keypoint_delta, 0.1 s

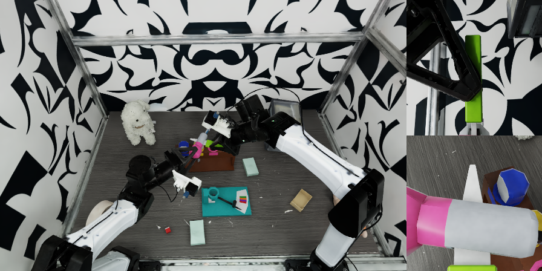R 37 618 463, -69 69 22, 29 -2 96, 24. L -32 626 427, 80 2 59, -5 100 4, 40. Camera 889, 0 78 63, 100 0 0

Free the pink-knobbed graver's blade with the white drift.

R502500500510502529497502483 L481499507487460517483540521
